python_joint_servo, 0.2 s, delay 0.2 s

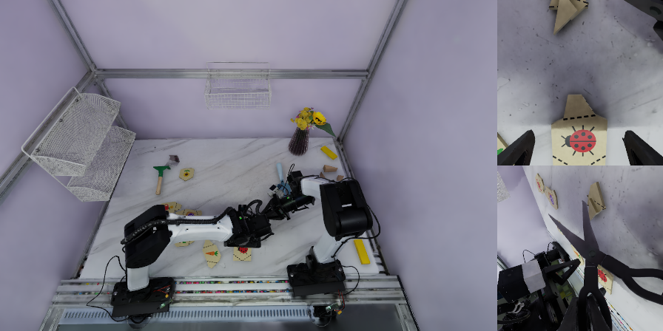R joints 5 93 44 -47 -61 8, 206 -137 90, -14 87 -48, -19 -50 -85, 8. L joints -74 111 76 -48 -15 -67, 141 -51 44, 28 -5 -96, -12 -99 1, 85. Camera -179 -38 904, 62 -6 -79, -10 -100 0
right.servo_j([0.081, 1.616, 0.763, -0.821, -1.061, 0.139])
right.gripper.move(0.008)
left.servo_j([-1.299, 1.943, 1.320, -0.831, -0.268, -1.178])
left.gripper.move(0.085)

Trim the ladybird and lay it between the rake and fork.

right.gripper.move(0.000)
left.servo_j([-1.318, 1.946, 1.334, -0.868, -0.291, -1.205])
